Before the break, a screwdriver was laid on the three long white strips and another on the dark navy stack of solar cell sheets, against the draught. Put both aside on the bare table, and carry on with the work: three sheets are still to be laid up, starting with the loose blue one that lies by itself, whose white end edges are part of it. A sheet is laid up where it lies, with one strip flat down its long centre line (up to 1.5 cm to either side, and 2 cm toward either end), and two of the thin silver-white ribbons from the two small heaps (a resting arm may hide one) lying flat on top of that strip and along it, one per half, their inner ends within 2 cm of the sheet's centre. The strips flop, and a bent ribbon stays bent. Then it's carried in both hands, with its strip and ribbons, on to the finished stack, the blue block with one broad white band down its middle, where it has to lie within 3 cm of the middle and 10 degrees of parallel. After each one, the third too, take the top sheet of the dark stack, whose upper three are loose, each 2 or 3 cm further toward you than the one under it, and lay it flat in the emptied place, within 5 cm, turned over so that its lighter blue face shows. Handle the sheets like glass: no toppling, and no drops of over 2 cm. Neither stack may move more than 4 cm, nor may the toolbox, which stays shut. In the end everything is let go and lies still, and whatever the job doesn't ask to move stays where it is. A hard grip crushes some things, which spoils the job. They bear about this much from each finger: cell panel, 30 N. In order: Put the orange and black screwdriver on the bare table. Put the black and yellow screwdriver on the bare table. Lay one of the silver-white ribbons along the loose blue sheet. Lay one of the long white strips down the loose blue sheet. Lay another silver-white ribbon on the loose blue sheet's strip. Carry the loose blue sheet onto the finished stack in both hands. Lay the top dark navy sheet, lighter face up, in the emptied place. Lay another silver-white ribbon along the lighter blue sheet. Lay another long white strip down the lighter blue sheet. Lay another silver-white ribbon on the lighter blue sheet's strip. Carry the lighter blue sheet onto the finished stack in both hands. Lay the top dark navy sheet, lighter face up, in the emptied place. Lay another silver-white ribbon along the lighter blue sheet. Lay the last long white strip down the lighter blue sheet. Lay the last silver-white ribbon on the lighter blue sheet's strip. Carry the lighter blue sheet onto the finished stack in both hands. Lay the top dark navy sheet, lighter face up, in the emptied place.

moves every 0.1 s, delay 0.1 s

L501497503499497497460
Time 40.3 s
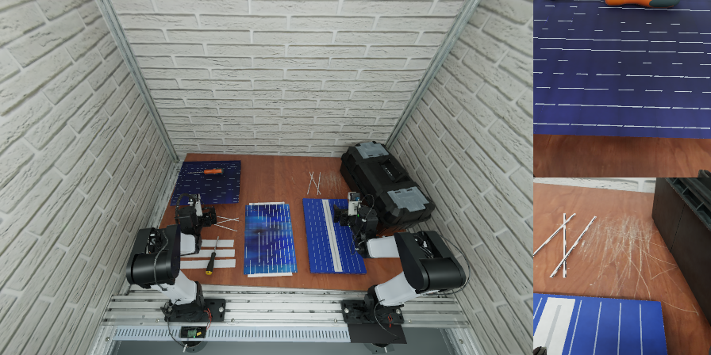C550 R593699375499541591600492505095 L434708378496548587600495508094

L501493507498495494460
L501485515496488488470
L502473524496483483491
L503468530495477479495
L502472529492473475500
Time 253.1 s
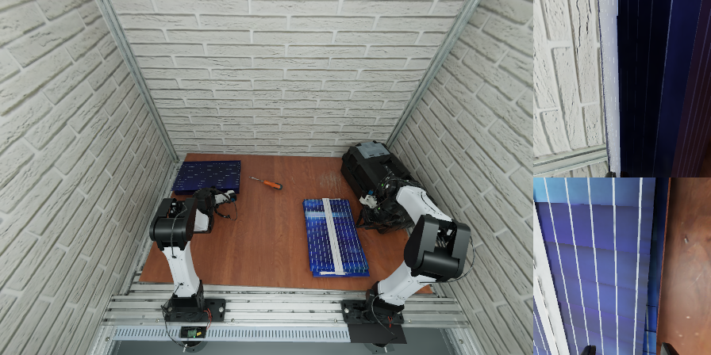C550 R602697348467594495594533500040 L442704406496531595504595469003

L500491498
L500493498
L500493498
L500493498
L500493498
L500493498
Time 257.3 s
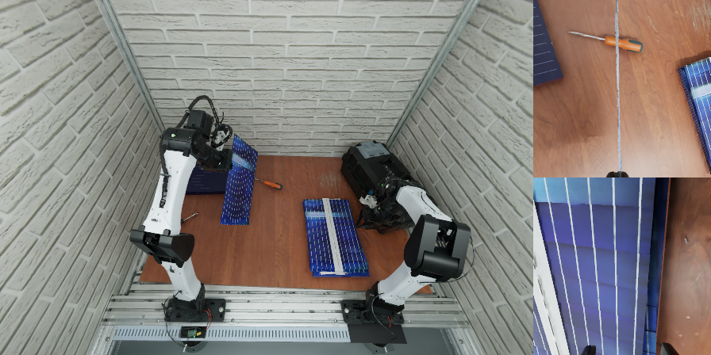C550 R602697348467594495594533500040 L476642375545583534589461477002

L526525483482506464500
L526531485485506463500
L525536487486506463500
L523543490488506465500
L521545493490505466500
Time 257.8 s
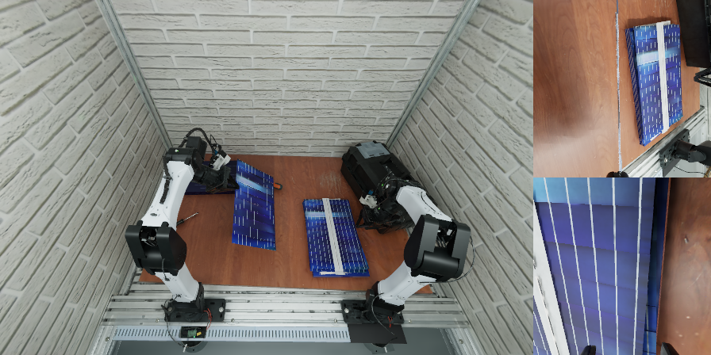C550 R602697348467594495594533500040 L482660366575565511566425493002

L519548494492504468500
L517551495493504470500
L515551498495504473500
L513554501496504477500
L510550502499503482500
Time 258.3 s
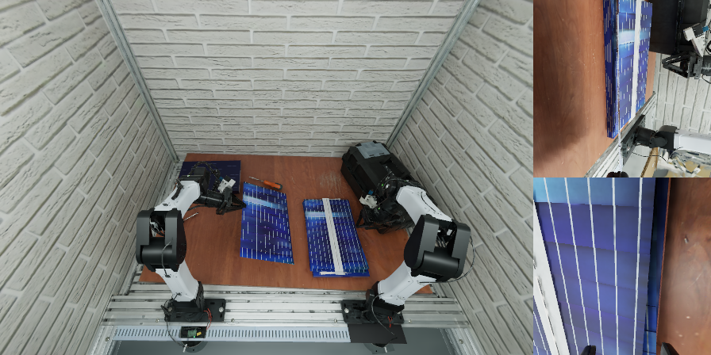C550 R602697348467594495594533500040 L487683361592540501540408507002

L507544502501502486500
L505537502503501490500
L503534502503501493500
L502531501502501494500
L502530500501501495500
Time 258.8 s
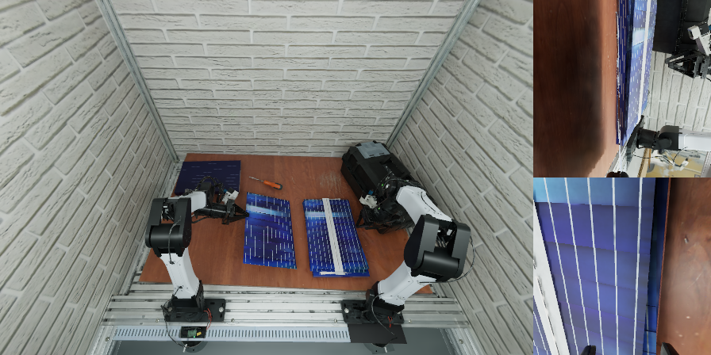C550 R602697348467594495594533500040 L488697362595532501532405506002

L501528498500501496500
L501526497500501496500
L500523497499501496500
L499522496498501496500
L499520494498501498500
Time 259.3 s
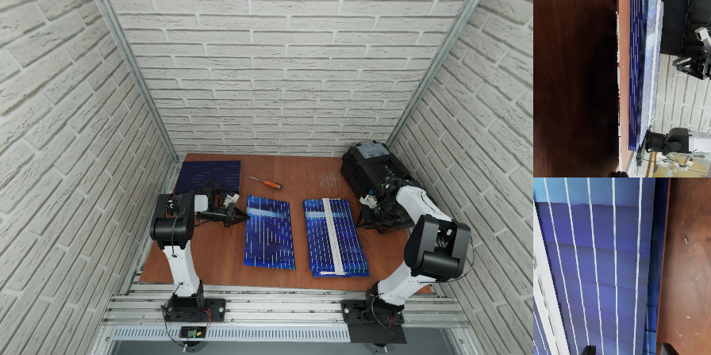C550 R602697348467594495594533500040 L488704363596529501529404503002

L499519493497501499500
L499516493497501500500
L499516493497501500500
L500515493497501500500
L500515493497501501500
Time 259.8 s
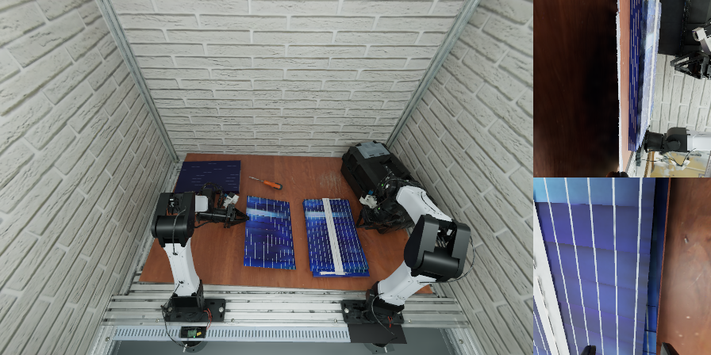C550 R602697348467594495594533500040 L487705363596528502528404503002

L500515493497501501500
L500515493497501501500
L500514493497501501500
L500510494497501501500
L500506496
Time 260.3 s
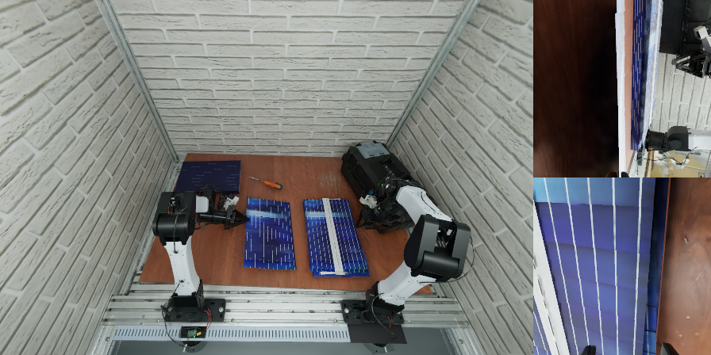C550 R602697348467594495594533500040 L487708362596527501527404503003

L500504497
L500503498
L500502498
L500502498
L500501499
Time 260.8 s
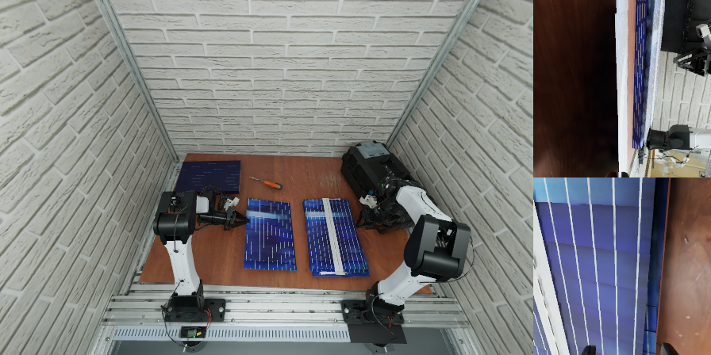C550 R602697348467594495594533500040 L487708362596527500527404503003

hold
hold
hold
L500501500499500501539
L500501500499500501539
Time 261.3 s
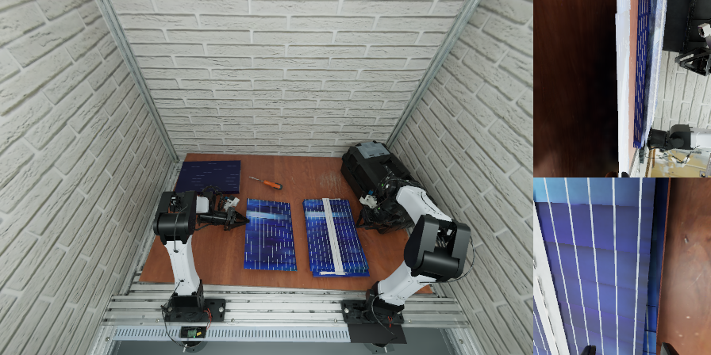C550 R602697348467594495594533500040 L487710361595530500530405505019

L502498502501500499522
L503495504503500497500
L504495504503500497500
L504497505504500497500
L505499504504500498500
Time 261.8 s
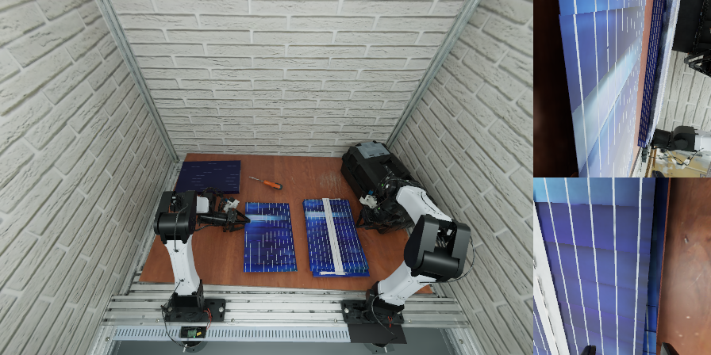C550 R602697348467594495594533500040 L487711361595532499531405508041

L505500504504500500500
L505501503504500503500
L504502503504500505500
L501500504505500506500
L498498505506500508500
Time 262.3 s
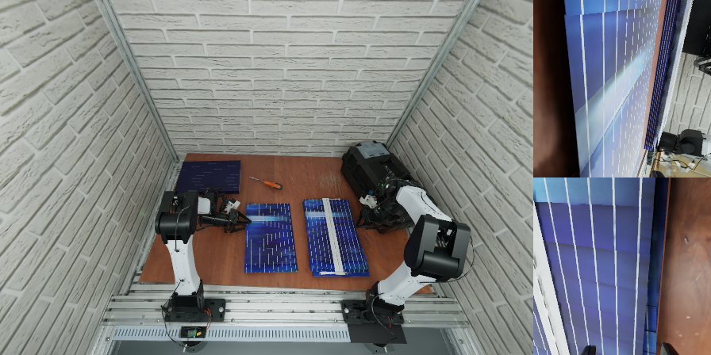C550 R602697348467594495594533500040 L488713361593536499536407510041

L494499504506501510500
L491499504506501511500
L488498504505501512500
L487498504505501513500
L487494504506501514500
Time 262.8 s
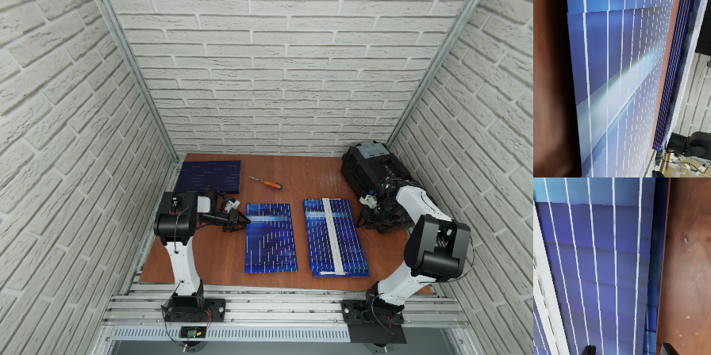C550 R602697348467594495594533500040 L486714360590544497544411510041

L487490504506501515500
L487482505506501516500
L489474505506501516500
L487464505506501513500
L485457503506501510500
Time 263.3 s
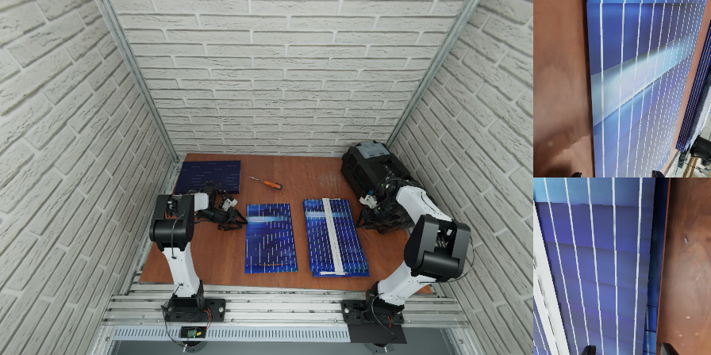C550 R602697348467594495594533500040 L481711360578562497562422509041

L477455498505500506500
L470455493505501503500
L467457491505501501500
L470459490505502500500
L480466491506504499500
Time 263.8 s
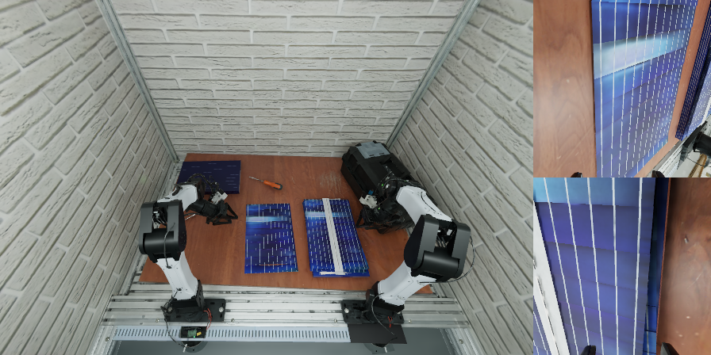C550 R602697348467594495594533500040 L470699359574567498567427510041

L487471493506504498500
L494478496506503498500
L498482500507503498500
L500484503508502498500
L501484505508501498500
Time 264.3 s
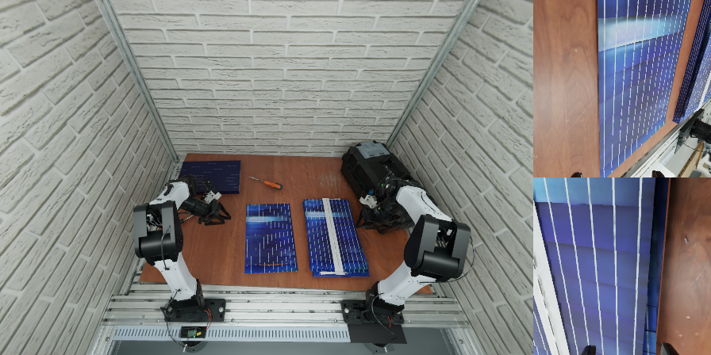C550 R602697348467594495594533500040 L467696356574567495567426510041

L500485506508501499500
L500485507509501499500
L501486506508500499500
L501491504505500498500
L501495503503500498500
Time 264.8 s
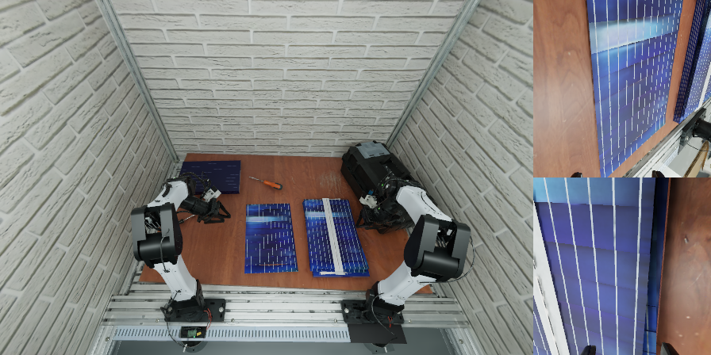C550 R602697348467594495594533500040 L467692356574568498568426505041

L501499503
L502500502
L502501502
L501501502
L501502502
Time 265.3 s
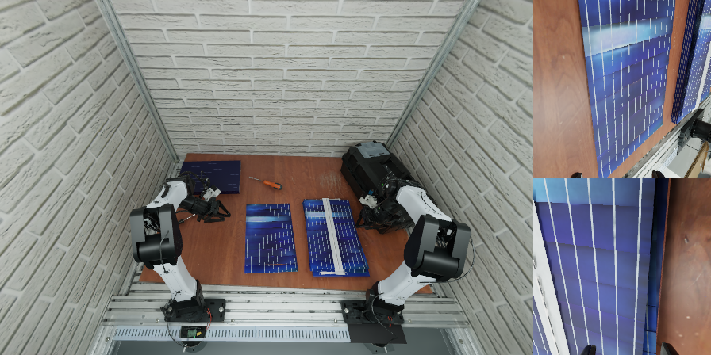C550 R602697348467594495594533500040 L467691357575566499566425504041

L500502501
L500502501
hold
hold
hold
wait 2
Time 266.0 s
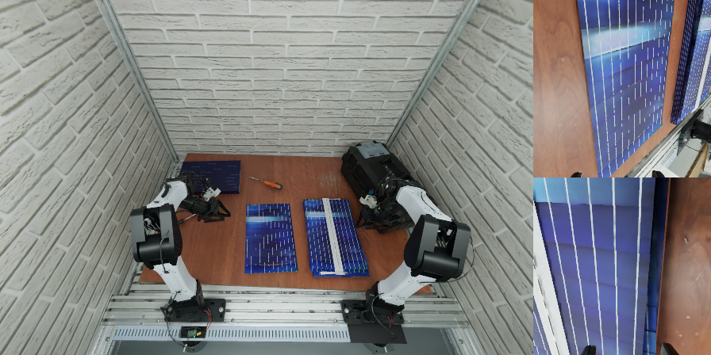C550 R602697348467594495594533500040 L467692357575566499566425504041

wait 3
R499498499
R499495498
R498489495
R498484492
R497477486
R497472482
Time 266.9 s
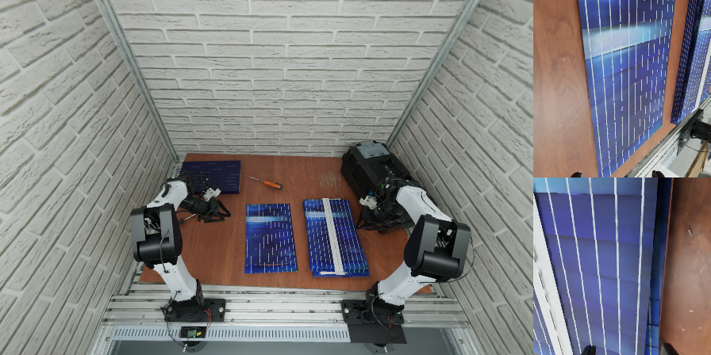C550 R601696345466594493594534499040 L467692357575566499566425504041

R496472475503500498500
R496476469
R496483465
R497488464
R498492472
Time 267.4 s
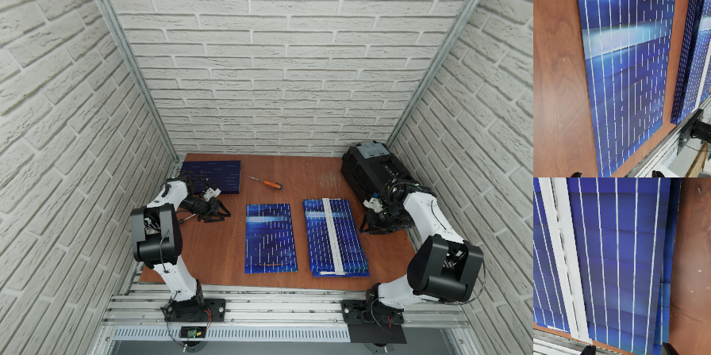C550 R599687336467594496594533498040 L467692357575566499566425504041

R498494479
R499497487
R500498492
R501498495
R501498496
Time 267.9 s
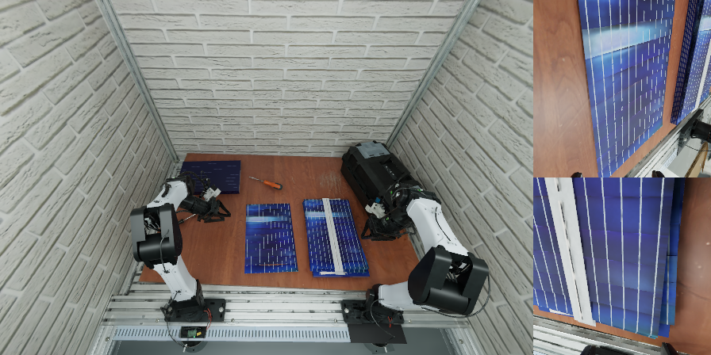C550 R599686331467594495594533498040 L467692357575566499566425504041

R501498496
R501498496
R501498497
R501499498
hold
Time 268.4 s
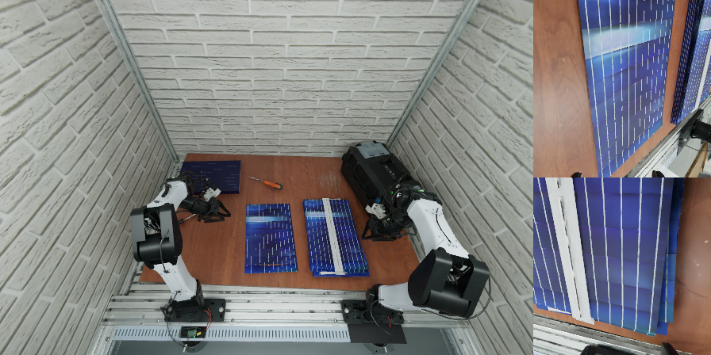C550 R599686331468595496595532499040 L467692357575566499566425504041

hold
hold
hold
hold
hold
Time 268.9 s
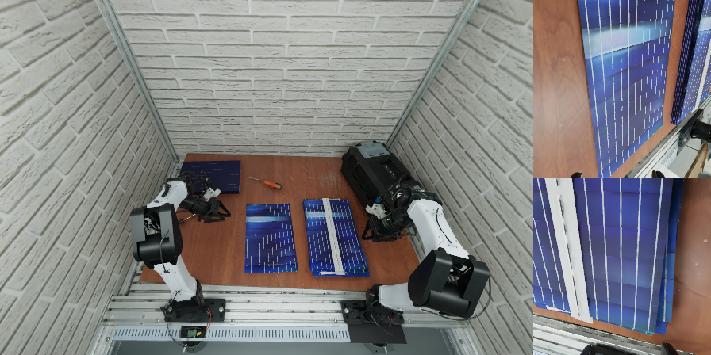C550 R599686331468595495595532500040 L467692357575566499566425504041

hold
hold
hold
hold
hold
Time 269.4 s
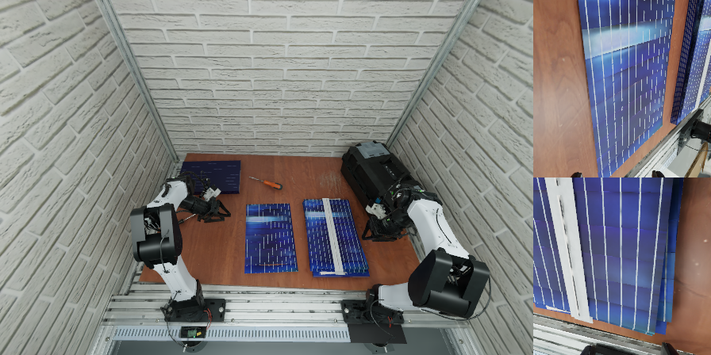C550 R599686330468595495595532500040 L467692357575566499566425504041

hold
hold
hold
hold
hold
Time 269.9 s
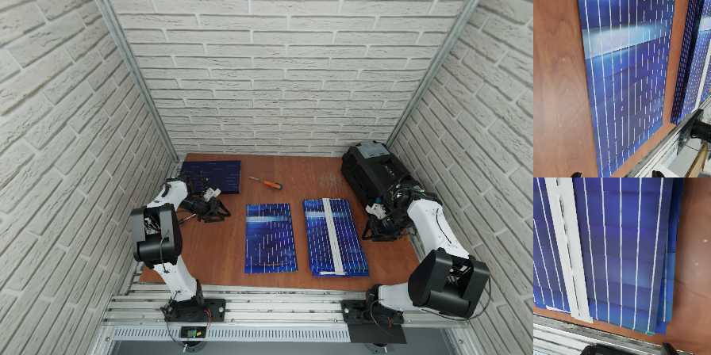C550 R599686330468595495595532500040 L467692357575566499566425504041

done
